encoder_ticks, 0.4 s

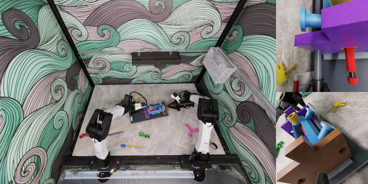R joints -6 131 88 -58 -70 -70, 408 -189 74, 4 94 -34, 86 -21 -47, 0. L joints -22 108 62 -5 22 55, 397 68 64, 39 -58 -71, -92 -20 -34, 15. Camera -114 61 905, 64 1 -77, -1 -100 -2
1980,3535,3055,1393,1255,1256,0,1793,3273,2751,1988,2300,2674,15

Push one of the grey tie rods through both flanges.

1996,3525,3027,1444,1254,1291,0,1787,3275,2761,1976,2294,2670,0
